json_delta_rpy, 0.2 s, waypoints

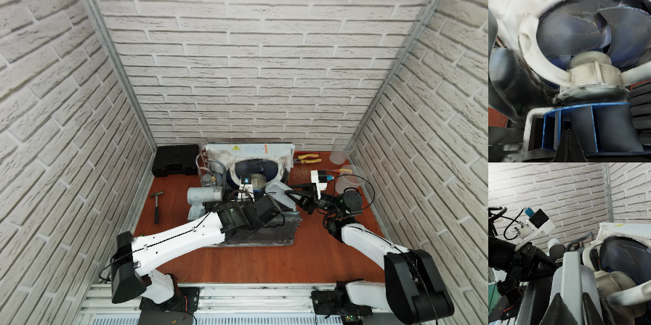R 284 -103 287, 23 96 14, 96 -20 -22, 16. L 267 46 247, 81 2 -59, 2 -100 0, 0. Camera -95 53 861, 66 0 -75, 2 -100 2

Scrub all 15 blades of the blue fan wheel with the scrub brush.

{"right": {"position": {"x": 2.3, "y": 13.3, "z": -0.6}, "rotation": {"roll": 0.1, "pitch": -0.6, "yaw": 0.7}, "grip": 0.00}, "left": {"position": {"x": -3.7, "y": -2.7, "z": -11.6}, "rotation": {"roll": 0.5, "pitch": 2.0, "yaw": -0.5}}}
